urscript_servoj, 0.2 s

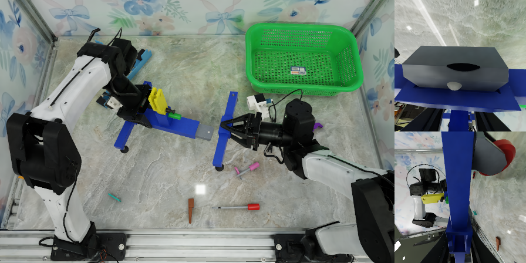R joints 16 88 32 37 -59 76, 295 -70 170, 23 96 -18, -10 -16 -98, 30. L joints -14 116 100 -79 27 -84, 343 141 135, -19 -43 -88, 94 -34 -3, 47. Camera -2 0 844, 39 1 -92, 0 -100 -1
servoj([0.2837, 1.5358, 0.5525, 0.6481, -1.0270, 1.3263]) # right
rq_move(173) # right
servoj([-0.2427, 2.0297, 1.7522, -1.3726, 0.4789, -1.4595]) # left
rq_move(126) # left

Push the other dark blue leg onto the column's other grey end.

servoj([0.3022, 1.5588, 0.5585, 0.6699, -1.0162, 1.3533]) # right
rq_move(255) # right
rq_move(241) # left
